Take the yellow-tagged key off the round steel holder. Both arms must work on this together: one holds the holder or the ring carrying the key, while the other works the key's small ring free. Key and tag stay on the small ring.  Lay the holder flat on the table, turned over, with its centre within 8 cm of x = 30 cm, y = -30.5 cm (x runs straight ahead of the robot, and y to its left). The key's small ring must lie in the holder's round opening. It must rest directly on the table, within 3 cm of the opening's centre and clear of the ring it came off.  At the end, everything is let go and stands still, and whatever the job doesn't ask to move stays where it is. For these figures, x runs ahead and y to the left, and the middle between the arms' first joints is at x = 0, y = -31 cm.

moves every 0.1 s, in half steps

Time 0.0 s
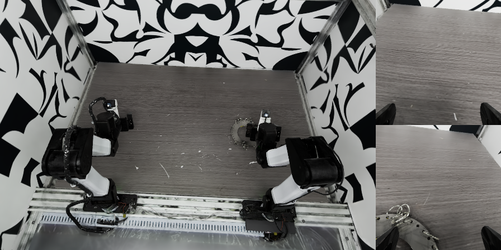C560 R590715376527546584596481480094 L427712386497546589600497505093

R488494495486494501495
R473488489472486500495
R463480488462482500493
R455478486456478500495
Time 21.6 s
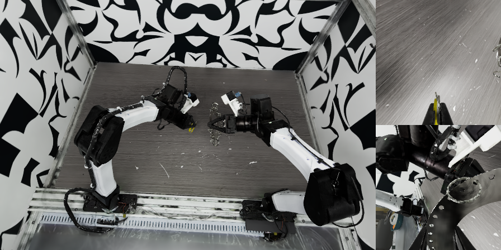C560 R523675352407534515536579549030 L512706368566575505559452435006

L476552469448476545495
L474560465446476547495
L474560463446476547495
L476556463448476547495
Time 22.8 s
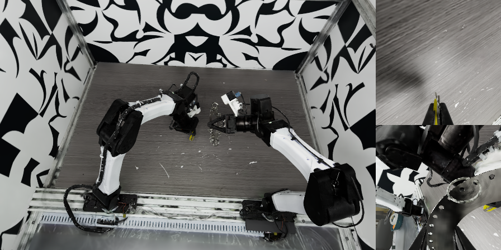C560 R523675352407534515536579549030 L511718363542590487581456462005

L487550477485496513495
L485544477487496513495
L483540479487496511495
L483534479489496511495
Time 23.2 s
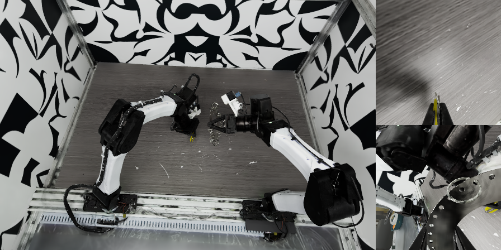C560 R523675352407534515536579549030 L512720363542590487582456462005

L483532479489496511495
L483532481489496511495
L483530479487496511495
L485528481488498509495
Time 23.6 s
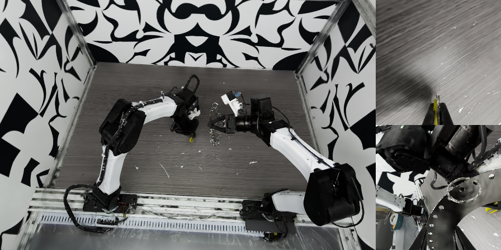C560 R523675352407534515536579549030 L511722362541590485583457464006

L487520485490498507495
L491510490494500504495
L496502496
L496502496
L496502496
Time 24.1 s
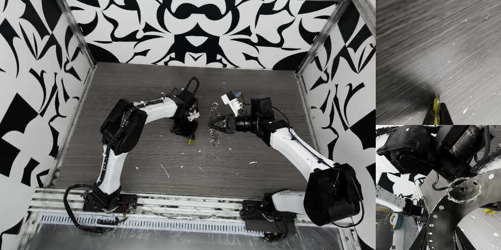C560 R523675352407534515536579549030 L510724361539591484584458465006

L496502496
L498502496
hold
hold
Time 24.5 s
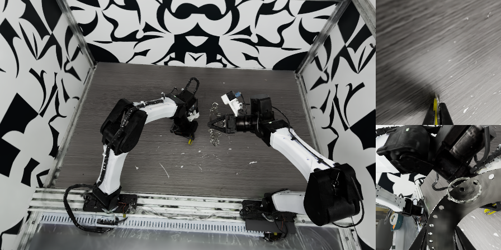C560 R523675352407534515536579549030 L510724361539591483584458466005

hold
hold
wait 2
L500498500500500500514
L500498500500500500507
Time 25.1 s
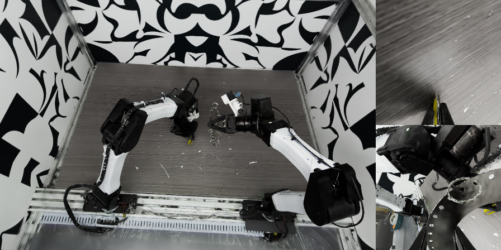C560 R523675352407534515536579549030 L510724360538591482584458466011

L500496502500500500516
L502492506502500500509
L500462506504498492507
L496436506503498484500
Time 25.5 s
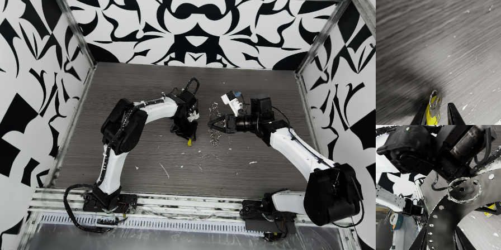C560 R523675352407534515536579549030 L510723359538590480584457467023

L496436506503498484500
R500502496504500504490 L502418506502496468505
R498506494509498510490 L509408510503494454505
R496510492511498513490 L513400509503494444509
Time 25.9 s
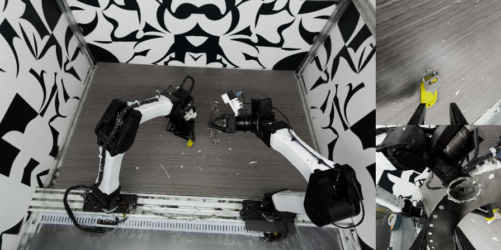C560 R523674352406531516535577553030 L508718358546586477581449471029

R495518486509496516490 L519396513505494436506
R495516484509496518490 L527392513504496432509
R493510484511496519490 L529390510506496430506
R493506484511494521490 L530388508506496430510
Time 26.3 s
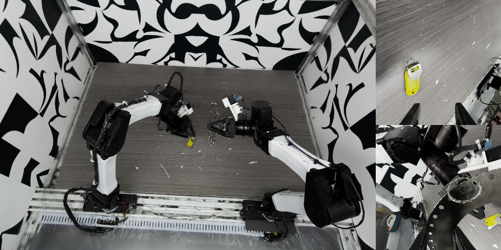C560 R522677351405524518530576557030 L508710357565572477568430477040

R493504486511494521490 L530384506506494430507
R493504488511494521490 L532380508506494428510
R493512488509494520490 L530376508506494428506
R493516488509496518490 L530372508508494427509
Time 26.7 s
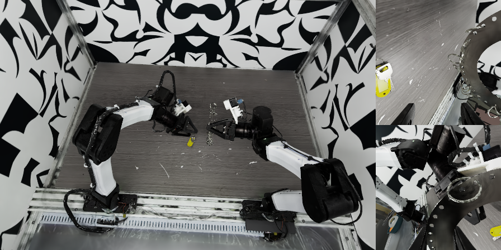C560 R522677350402513518522574564030 L510701356583552478550415484053

R493514486511496517490 L529370508508496427506
R493510486511496517490 L527368509510496429510
R493510484509496516490 L523372509512498433507
R493508484507496514490 L518378507515498441500
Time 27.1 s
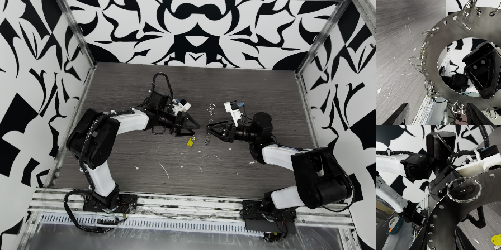C560 R521678350402505517516571568030 L513694355594530482529405492063

R495506484505496510490 L512390507519500453500
R497506486500498506490 L508394506522502459506
R497510488 L506400502522502463506
R497516490492498500490 L504408498520502465500
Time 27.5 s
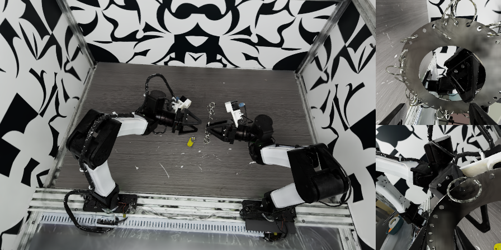C560 R521676349401500517512568572030 L515687357597517484516402493069

R497522490490498501490 L504416494520502467500
R498522492490500499490 L504420494520502467500
R500516496492500498490 L502426492518502469500
R500506500 L502436492517502473500
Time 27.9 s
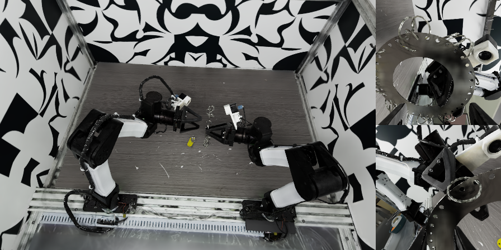C560 R521679348401501515511571570030 L516682357599508486507401493069

L499446490517504479500
L499450490519504483500
L497458488519504485500
L497462488517504487500
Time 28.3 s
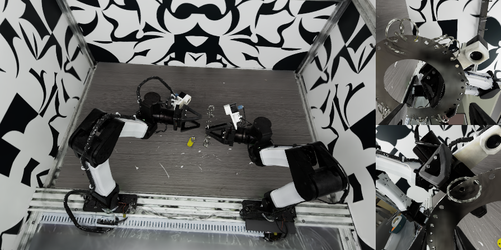C560 R521679348401501515511571570030 L516680357599504486503400492069

L497466488517504489500
L497468490517504489500
L497470490516502491500
L498472492514502491500
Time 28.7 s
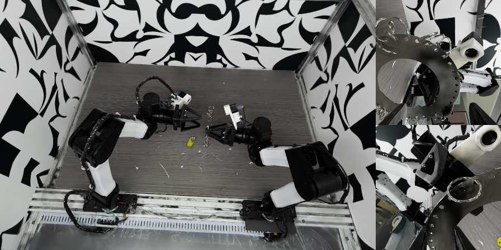C560 R521679348401501515512571569030 L516679357599503485501401490069

L500476494512502493500
L500478498510500495500
L500482498508500496500
L500486500
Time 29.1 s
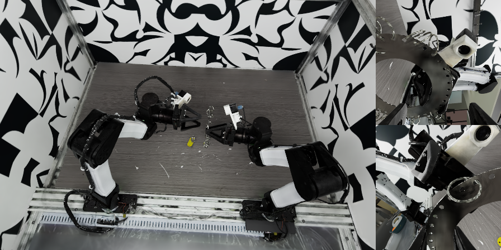C560 R521679348401501515512572569030 L516676356599501484499401486069

L500494502
hold
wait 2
L512504499
L526508497502502498500
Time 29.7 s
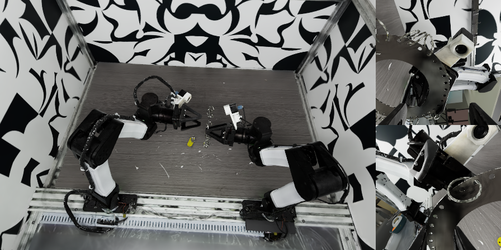C560 R521679348401501515512572569030 L516675355599500484498401484069

L534508496
L536508502
L533508512
L523508517
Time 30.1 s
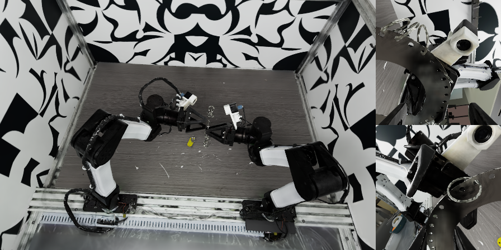C560 R520679348401501515512571569030 L521675352598500481496402483069

L521508517
L521508517
L523508515
L525508513
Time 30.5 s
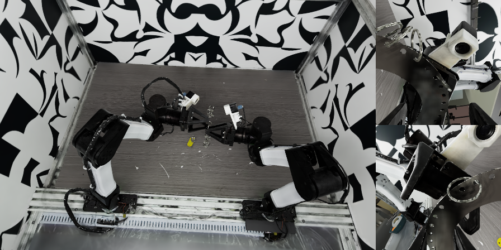C560 R520679348401501515512571569030 L523674352598499481496402482069

L523512515
L517514515
L513516517496496502500
L509516518496496502500
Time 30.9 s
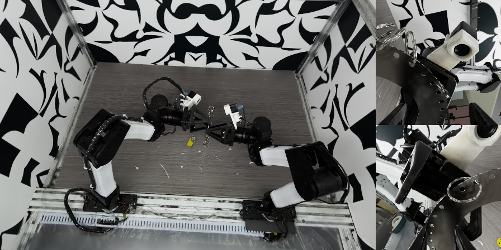C560 R520679348401501515512571569030 L524674352598499481495402482069

L509516518
L507514516
L507512516
L507510514
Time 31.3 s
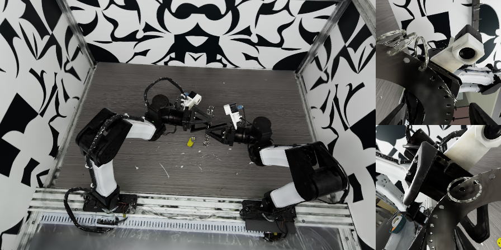C560 R520679348401501515512571569030 L525676353598499482496402483069

L502506508
L500502504
hold
hold
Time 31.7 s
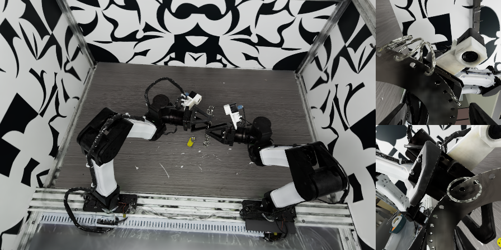C560 R520679348401501515512571569030 L525676354599499483496401483069

L500500500500500500460
L500500500500500500460
L500500500500500500460
L500504500498500502469
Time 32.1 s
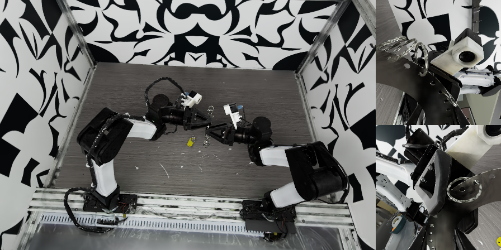C560 R521680348401502516512572569030 L526676354599499483496402483030

L500504500498500502471
L500504500498500502471
L500504500498500502471
hold
L500504500
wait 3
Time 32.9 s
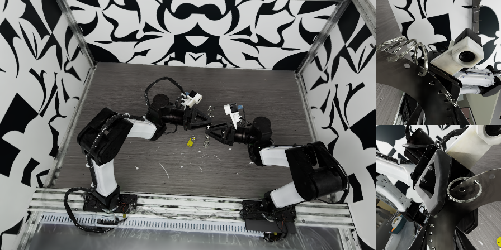C560 R521679348401502516512572569030 L526676354598499483496402482029

L498504500
L498504498
L498504498
L498504498
L498504498
L498504498
hold
L498504500
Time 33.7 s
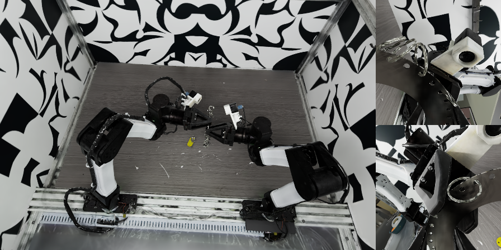C560 R521679348401502516512572569030 L526675354598499483496402482029

R500498498502500502527 L498504500
R500498498502500502527 L500504498
R500498498502500500523 L500504498
R500506502 L499496490504506496490
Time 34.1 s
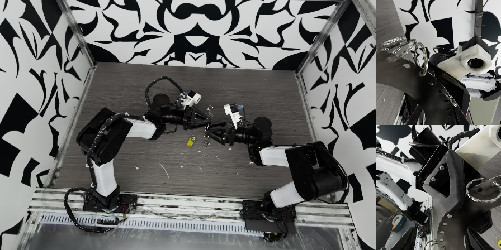C560 R520678347401500514510570571055 L525677356599501486499401485029

R500506504 L499494488504506496490
R500506504 L499494490504506496490
R500506504 L501494490504506496490
R502506504 L501494490504506496490
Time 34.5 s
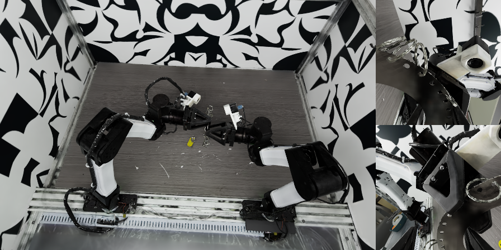C560 R520678347401500514510570571055 L525677356599500485498401485029

R502506504 L502494492504506498490
R526506501 L494496494504504498490
R548504495 L486498497
R568504492496514494500 L482506501505502514490
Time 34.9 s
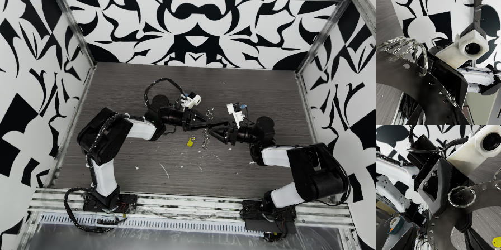C560 R525678350402501520515569571055 L525678353598500480498401485029

R575508484491522488500 L481510511508496528490
R575516484485524485500 L485504517514494539490
R578530496479528483500 L485492523520492545490
R579548512469530482500 L487496527523492547490
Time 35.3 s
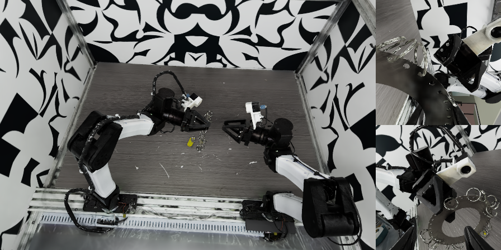C560 R538673351407505537532563571055 L524679352596517478513402482029

R579554520465530484500 L483518521519492551490
R559546515469520488500 L481530513512492545490
R557534523475518491500 L478530509510492545490
R558528527479516491500 L482522507512494543490
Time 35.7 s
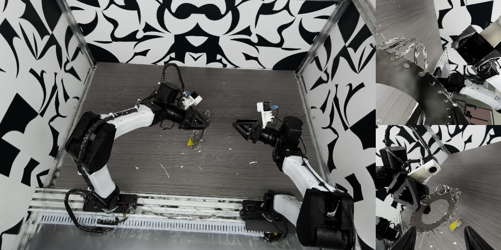C560 R550677356416515552548566558055 L522683353591537480533408480029

R560520531482518493500 L489512511516496541490
R560518535484518493500 L489512515516496541490
R560522537482516495500 L487522515514496543490
R558522539484516495500 L485530513512496543490
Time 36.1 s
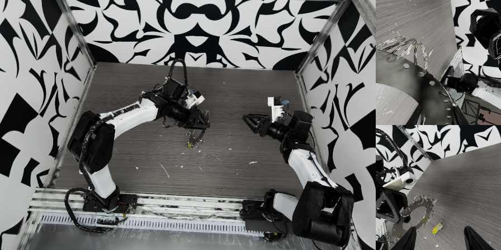C560 R561678364425522563560564549055 L523684354583552482547415475029

R537518522486508499500 L485534513513496549490
R512516503488500503500 L485534513515498553490
R498512492490496505500 L485534517517498557490
R496510492490494507500 L481538515517498561490
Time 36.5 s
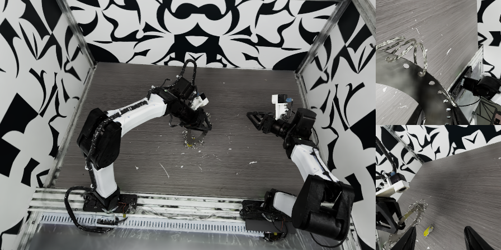C560 R565679367429525566564563545055 L524689354570569483563428471029

R496508492490494507500 L475542513515496563490
R496508492490494507500 L473544514516496565490
R494506492492494506500 L469544514516496565490
R494502492496494506500 L467542516518498565490
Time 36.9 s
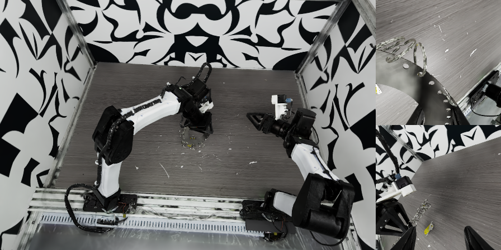C560 R565680367428527564563565543055 L526696354550586487579449467029

R494498492498496506500 L465542516518498567490
R496498494 L463540514516498567490
R498498496 L461540514516496567490
L457540512516496569490
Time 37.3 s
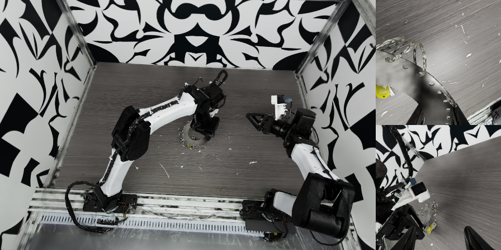C560 R564680366427526563561566544055 L528704355527596491588472462029

L455550512515494563490
L455558512513494557490
L449542511510494545490
L453536515510494534490
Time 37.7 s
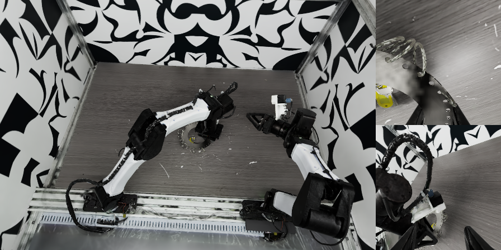C560 R564679366426525563560567544055 L527715355508599494592490462029

L459524516509496524490
R500504498 L465522516509496518490
L465530512507496518490
L464530510505496518490
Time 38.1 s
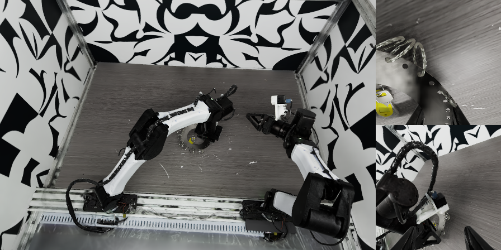C560 R564680366426525563560567543055 L527718355507600495592492462029

L466526510505496518490
L467522512507498518490
L464520510505498518490
L466522508505498518490
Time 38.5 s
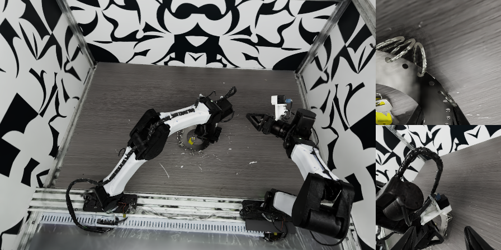C560 R564680366426525563560567544055 L527721356506600497592493462029

L468524506503498516490
L470522504503498516490
L470518502501498514490
L470516500499498516490
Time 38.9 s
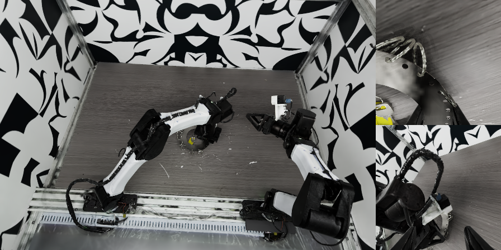C560 R564680366426525563560567544055 L526722357505600499592495462029

L470514500499498516490
L470514500497498516490
L470514500499498514490
L472512500497498514490
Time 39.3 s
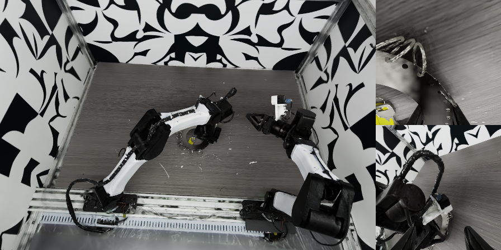C560 R564680366426525563560567544055 L526723357504600500593496462029

L474512497497498512490
L478510495497498510490
L486506493494500506490
L490504493496500504490
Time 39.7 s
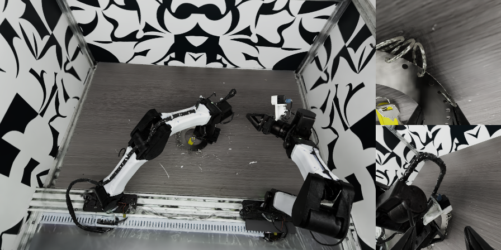C560 R564680366426525563560567544055 L524723357501600501593499462029

L490504493496500504490
L492504494
L494504494
hold
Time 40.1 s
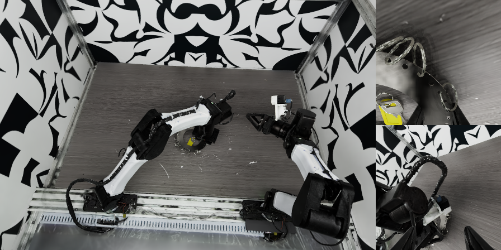C560 R564680366426525563560567544055 L523724356498600499593501462029

L504500500
L504500500
L504500500
L504500500
L504500500
L504500500
L504500500
L504500500
L504500500
L504500500500500498517
L504500500500500498517
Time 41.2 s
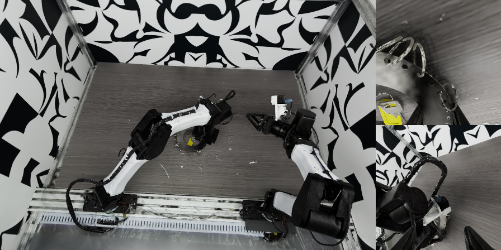C560 R564680366427525563560567544055 L523724356498600497593501462037

L504500500500500498516
L507492510
L505492512
L505492512
L505492512
L503474512
L501456512
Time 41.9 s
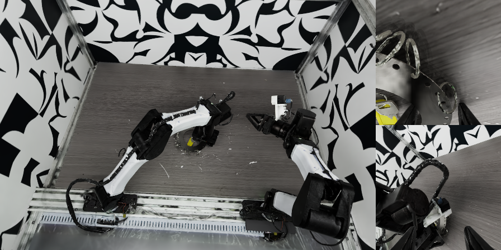C560 R564680366427525563560567544055 L522725355498600496593500462046

L495428512
L489400515506500498500
L475380517508500496500
L461368516508500496500
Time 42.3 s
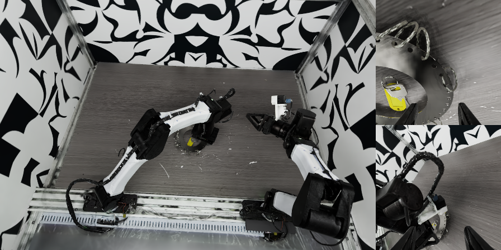C560 R564680366427525563560567544055 L520719354496600493593501463046

L465384516510500495500
L481402515512502493500
L495428512512502493500
L499444512512502493500
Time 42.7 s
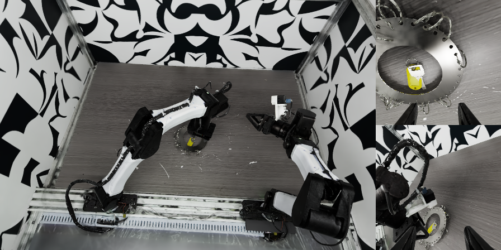C560 R564680366427525563560567544055 L517712355496600493593501464046

L501448514512502493500
L503448514512502491500
L503450514512502491500
L503460514512502493500
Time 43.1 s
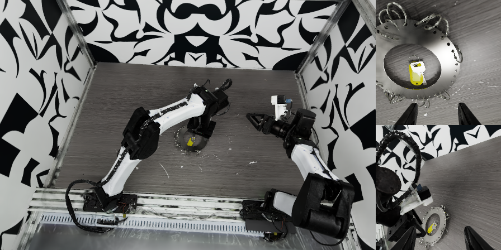C560 R564680366427525563560567544055 L517707355499600496593499463046

L501478510508500498500
L498498506
L496510502
L498512500
